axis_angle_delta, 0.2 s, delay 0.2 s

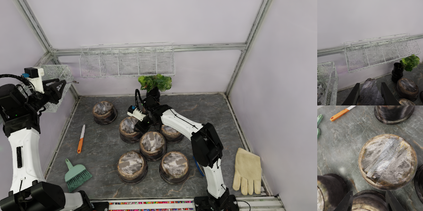R 367 64 141, 16 63 -76, 89 -43 -17, 50. L 401 354 456, 92 -39 -5, -39 -92 -2, 32. Camera -135 -46 893, 66 -1 -76, -5 -100 -2

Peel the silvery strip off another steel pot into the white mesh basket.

right position: 1.4 0.5 0.3; rotation: -0.32 -0.17 -0.93 12.1; gripper: 5.0
left position: 1.9 5.1 1.5; rotation: -0.15 0.32 0.94 9.7; gripper: 0.0
